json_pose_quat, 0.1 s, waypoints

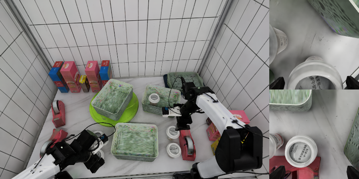R 262 -243 132, 2 30 -95, 100 -9 -1, 92. L 128 179 68, 21 -25 -95, -75 -66 1, 91. Camera -94 -15 818, 66 -2 -75, -6 -100 -2
{"right": {"position": [0.262, -0.243, 0.132], "rotation": [0.106, -0.729, -0.667, -0.109], "gripper": 0.092}, "left": {"position": [0.128, 0.179, 0.068], "rotation": [0.072, 0.898, -0.408, 0.148], "gripper": 0.091}}

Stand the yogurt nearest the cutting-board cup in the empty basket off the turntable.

{"right": {"position": [0.233, -0.245, 0.133], "rotation": [0.130, -0.672, -0.720, -0.111]}, "left": {"rotation": [0.074, 0.896, -0.411, 0.150], "gripper": 0.092}}
